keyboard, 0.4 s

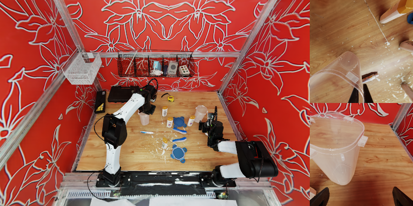R 382 791 486, 13 43 89, 99 -14 -8, 94. L -45 725 517, 9 98 18, 91 -1 -42, 6. Camera 873, 0 76 65, 100 0 0

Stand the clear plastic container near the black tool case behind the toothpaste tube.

L> f22 s2 k1 x6
